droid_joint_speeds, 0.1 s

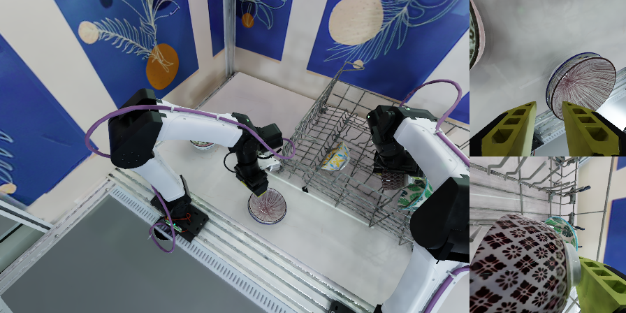R joints 25 123 110 -78 41 25, 419 -236 146, 24 -60 -76, -7 -79 61, 60. L joints -36 81 50 -52 17 -15, 171 124 77, -8 -28 -96, -34 -89 29, 34. Camera -129 6 708, 49 31 -82, 54 -84 0

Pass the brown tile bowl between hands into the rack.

[-0.05, 0.08, 0.10, -0.06, -0.12, 0.00, 0.55, 0.00, 0.00, -0.01, 0.00, 0.00, 0.03, 0.64]
